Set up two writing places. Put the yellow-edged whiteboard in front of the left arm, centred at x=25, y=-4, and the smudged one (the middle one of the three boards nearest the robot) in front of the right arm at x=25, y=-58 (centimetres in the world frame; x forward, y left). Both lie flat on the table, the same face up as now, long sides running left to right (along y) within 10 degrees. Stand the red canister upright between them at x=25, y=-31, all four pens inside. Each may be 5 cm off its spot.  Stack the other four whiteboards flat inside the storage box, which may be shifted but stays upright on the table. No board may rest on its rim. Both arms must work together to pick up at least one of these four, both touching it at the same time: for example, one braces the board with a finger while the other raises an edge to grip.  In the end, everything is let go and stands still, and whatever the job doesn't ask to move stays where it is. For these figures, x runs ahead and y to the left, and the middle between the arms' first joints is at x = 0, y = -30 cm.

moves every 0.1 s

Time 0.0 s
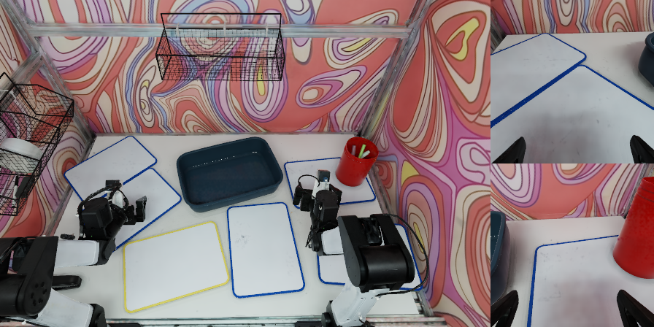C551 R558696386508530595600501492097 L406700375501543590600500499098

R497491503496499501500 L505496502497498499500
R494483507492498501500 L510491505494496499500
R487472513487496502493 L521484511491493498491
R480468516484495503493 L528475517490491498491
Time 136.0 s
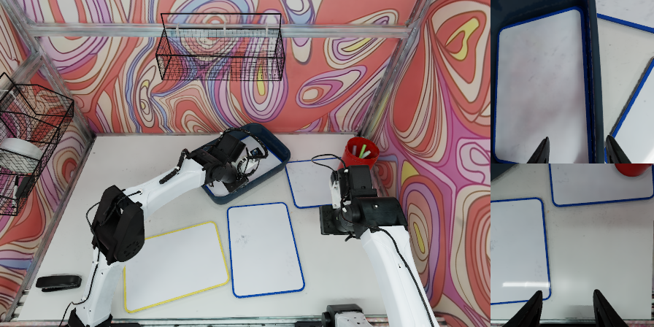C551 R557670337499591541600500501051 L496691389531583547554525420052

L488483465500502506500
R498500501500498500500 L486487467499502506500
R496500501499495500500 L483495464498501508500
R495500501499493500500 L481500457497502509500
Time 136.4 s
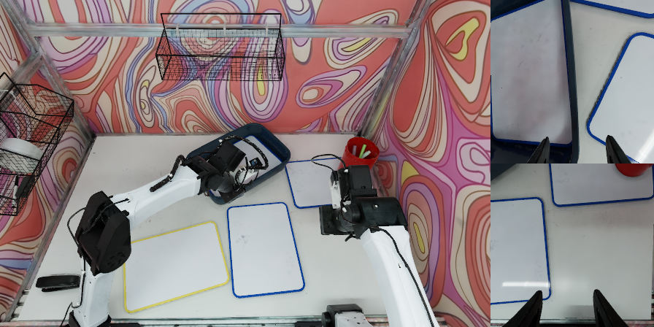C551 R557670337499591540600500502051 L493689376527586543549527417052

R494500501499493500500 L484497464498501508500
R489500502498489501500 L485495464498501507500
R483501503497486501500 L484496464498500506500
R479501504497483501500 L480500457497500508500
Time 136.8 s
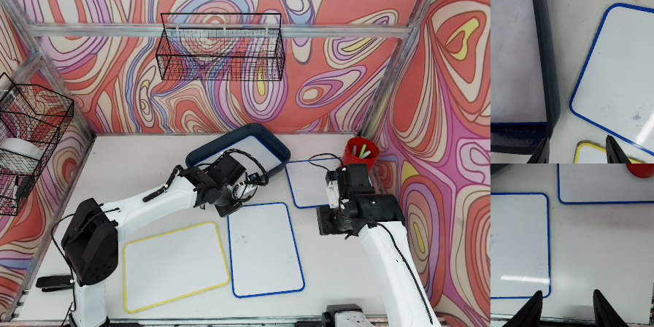C551 R554671338496593538599501510051 L489691364522589540545527415052

R480499504498484501500 L483499464498500507500
R477499504499484502500 L484498465498499507500
R474500505498483502500 L482500464498499507500
R469501505498481502500 L478503458497499508500
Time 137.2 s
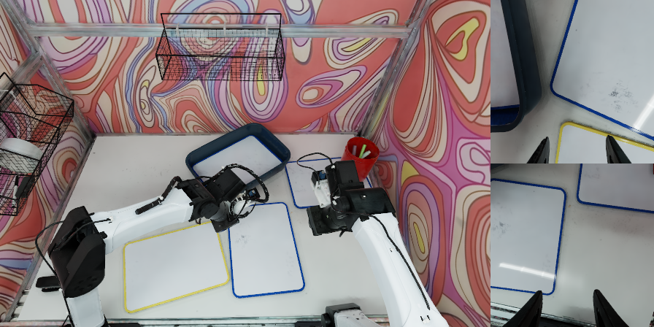C551 R549673339490594534597502523051 L487692354519591537542527413052

R474500505499485502500 L482501464498499507500
R473500506500485502500 L482500465498499507500
R471500508500484502500 L481502465498499507500
R466502509500482502500 L478505458497499509500
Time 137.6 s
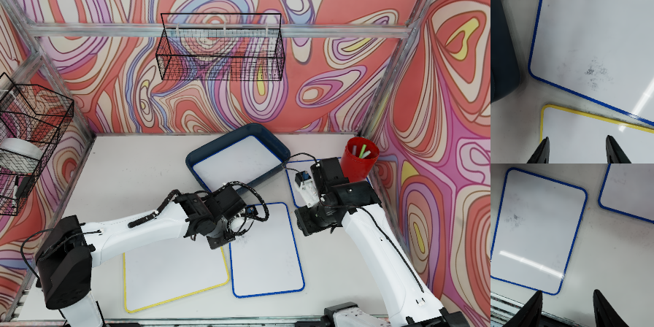C551 R540675340484595528592504539051 L483694341514593534538526411052

R472500508500485502500 L480503466498499508500
R471501508500485503500 L480504466498499508500
R468501509500484503500 L479506465498499508500
R463503509500482504500 L476509460497499509500
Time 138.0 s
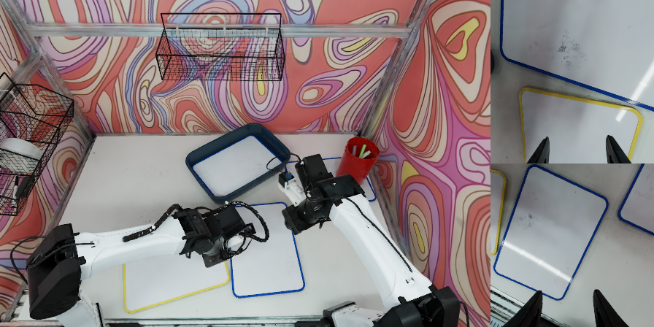C551 R532677342480595523585506552051 L480697329509595530534526410052

R469502507500485503500 L480506467497499508500
R469501507500485504500 L480508469497499508500
R466501508500484504500 L479512468498499509500
R461504509500482504500 L476516462497499511500
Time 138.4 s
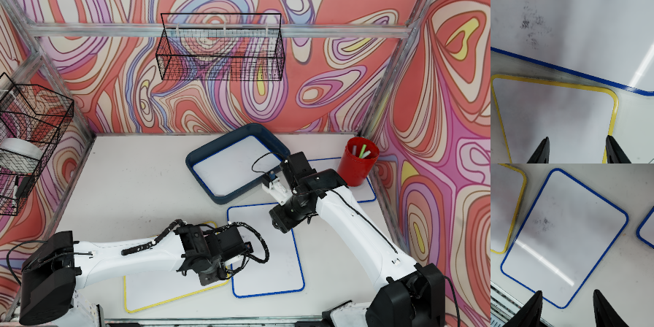C551 R523680344475595518577508563051 L477702318503596527531524408052

R467503507500485504500 L480511469498499509500
R464504507500483504500 L482511478498499508500
R460505508500481505500 L483514483498498508500
R457506508499480505500 L483516484498499509500
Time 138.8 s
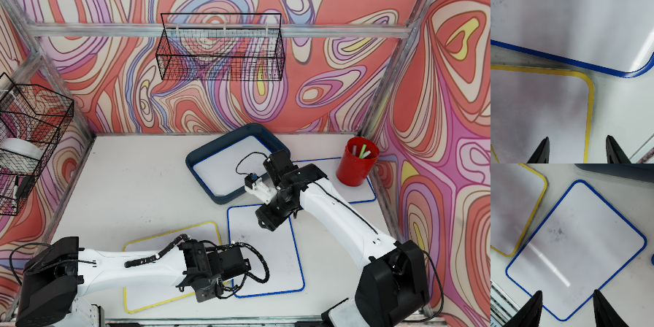C551 R513683346471595512566511574051 L474706311498597524528524407052

R455508507499479505500 L486512489499499507500
R454508507499479506500 L489509493499499506500
R455507506499480506500 L490506497499498505500
R454509506498479506500 L490505498499499505500
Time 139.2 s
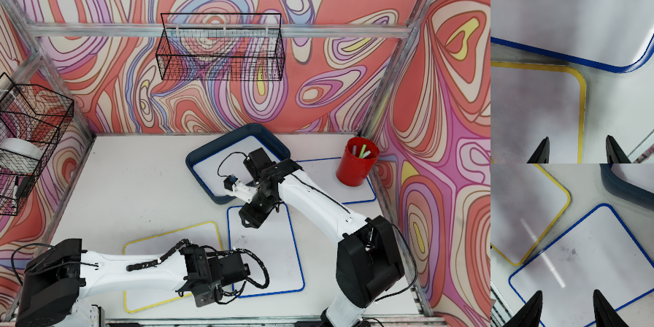C551 R501687349467594504551514585051 L473708309497597524528523407052

R453510505498478506500 L490505498499499505500
R455510504498479506500 L490505498499499506500
R455512503498478506500 L490504498499499505500
R455512502497478507500 L492503499500500504500
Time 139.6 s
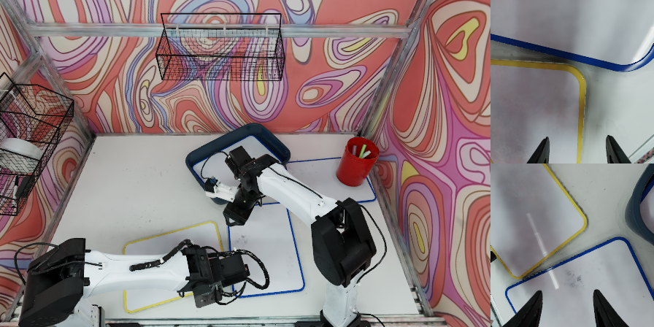C551 R488691352463593496534517592051 L473709308495597523528523407052

R457512502497479506500 L494500499
R457514500496478506500 L496499500
R458516498496477506500 L498499501
R461515496495479506500
